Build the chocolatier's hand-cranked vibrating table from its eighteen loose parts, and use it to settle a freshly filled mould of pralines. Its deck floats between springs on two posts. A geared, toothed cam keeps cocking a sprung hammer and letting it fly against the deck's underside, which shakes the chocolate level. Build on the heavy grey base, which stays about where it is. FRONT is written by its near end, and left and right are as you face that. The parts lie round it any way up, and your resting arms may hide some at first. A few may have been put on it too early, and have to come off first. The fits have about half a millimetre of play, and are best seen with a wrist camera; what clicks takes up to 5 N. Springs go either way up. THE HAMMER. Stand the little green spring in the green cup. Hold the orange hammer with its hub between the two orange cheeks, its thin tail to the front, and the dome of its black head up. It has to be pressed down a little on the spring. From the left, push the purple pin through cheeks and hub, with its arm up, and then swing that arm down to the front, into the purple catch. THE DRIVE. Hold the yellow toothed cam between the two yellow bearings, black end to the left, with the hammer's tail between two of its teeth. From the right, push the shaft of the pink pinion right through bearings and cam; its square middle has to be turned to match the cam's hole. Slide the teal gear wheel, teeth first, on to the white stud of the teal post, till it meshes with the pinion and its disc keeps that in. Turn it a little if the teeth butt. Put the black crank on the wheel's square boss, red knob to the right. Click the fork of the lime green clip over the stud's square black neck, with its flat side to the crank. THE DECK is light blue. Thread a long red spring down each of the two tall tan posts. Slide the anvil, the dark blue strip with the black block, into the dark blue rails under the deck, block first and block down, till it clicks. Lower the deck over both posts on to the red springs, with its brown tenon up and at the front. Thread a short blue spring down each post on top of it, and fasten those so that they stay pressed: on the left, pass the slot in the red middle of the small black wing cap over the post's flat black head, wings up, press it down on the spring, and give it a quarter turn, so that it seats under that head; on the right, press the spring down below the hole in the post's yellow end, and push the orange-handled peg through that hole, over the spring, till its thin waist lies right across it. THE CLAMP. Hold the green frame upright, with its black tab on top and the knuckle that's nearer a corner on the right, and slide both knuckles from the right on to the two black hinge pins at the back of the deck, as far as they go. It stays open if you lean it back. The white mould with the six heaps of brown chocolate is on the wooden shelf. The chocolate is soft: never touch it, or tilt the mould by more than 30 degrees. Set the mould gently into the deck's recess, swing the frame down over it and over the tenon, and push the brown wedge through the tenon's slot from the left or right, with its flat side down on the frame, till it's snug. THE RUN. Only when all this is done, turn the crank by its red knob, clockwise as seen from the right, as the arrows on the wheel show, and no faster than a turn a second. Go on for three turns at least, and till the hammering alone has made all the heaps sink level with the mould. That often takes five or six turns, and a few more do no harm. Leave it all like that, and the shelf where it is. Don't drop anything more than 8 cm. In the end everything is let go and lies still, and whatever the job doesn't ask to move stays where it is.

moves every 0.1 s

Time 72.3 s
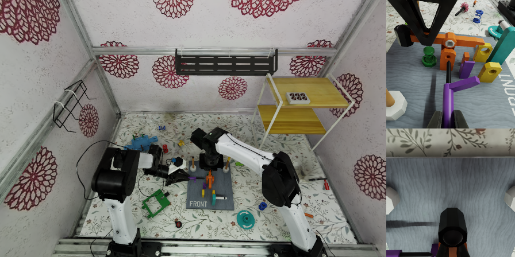C550 R520690348500600502600500495010 L496694341592538491495489401010

R503499503
R503500502
hold
R501502500
R501502500
R501502500
R501502500
R501502501
R501502501
R501502500
R501502500
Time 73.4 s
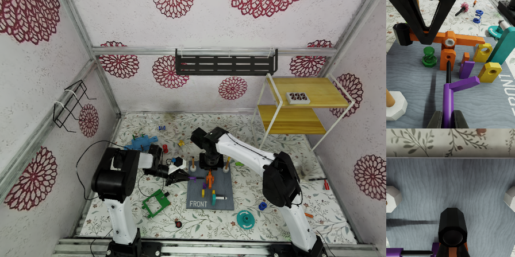C550 R520689348500600502600500495010 L496694341592538491495490401010

R502501500
hold
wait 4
R499502501501500501491
R497505502501501502491
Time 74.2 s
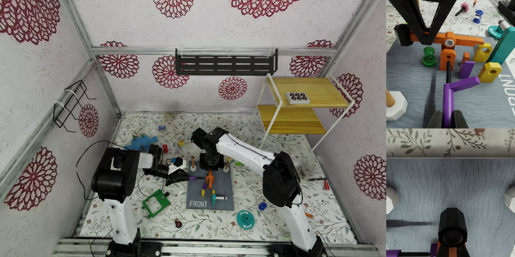C550 R520690348500600502600500495010 L496694341592538491495490401010

R497506502
R497507503
R497508502
R497508502
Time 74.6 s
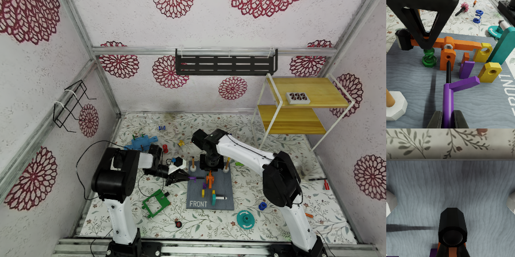C550 R520692348499600502600501495010 L496694341592538491495490401010

R499508501
R500509499499501500491
R500507499
R499504500
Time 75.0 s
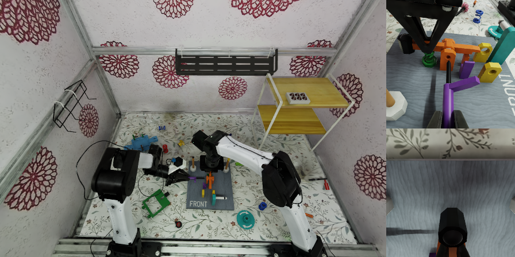C550 R520693348499600502600501495010 L496694341592538491495490401010

R499504500
R499503500
R499504500
R499504500
R499503500
R499503500
R500503500
R500503500
R500503500
R500503500
R500503500
R500503500
R500503500
R500503500
R500503500
R500503500
R500503500
R500503500
R500503499
R500502499
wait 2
R500502500
R500502500
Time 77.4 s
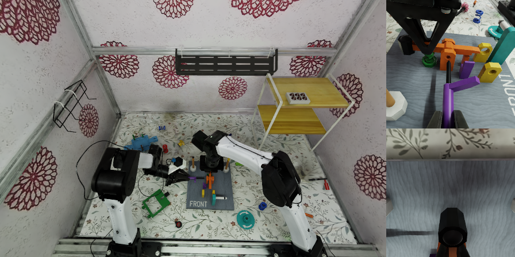C550 R520694348499600502600501494010 L496694341592538491495490401010

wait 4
L502500501502500500491
L504500503503499499491
L504500502
L505500501501499500491
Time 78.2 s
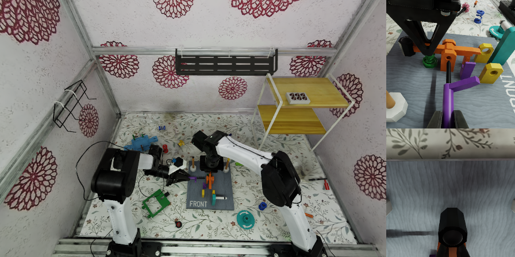C550 R520694348499600502600501494010 L497694341592537492496491401010

L504500501
L504500500
L504501500
L504501500
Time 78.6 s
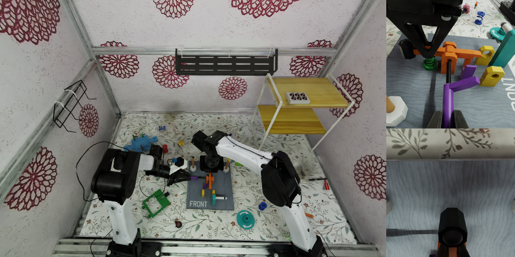C550 R520694348499600502600501494010 L497694341593537493496491401010

L504501500
L504501500
L504501500
L504501500
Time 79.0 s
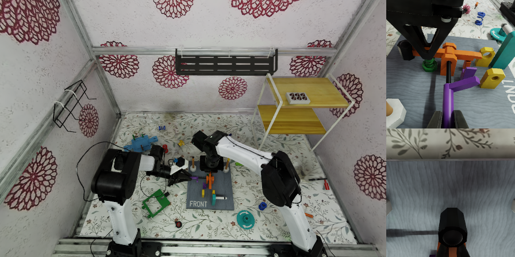C550 R520694348499600502600501494010 L499694341593537493496490401010

L504501501
L504501501
L506500502
L507500503503500500491
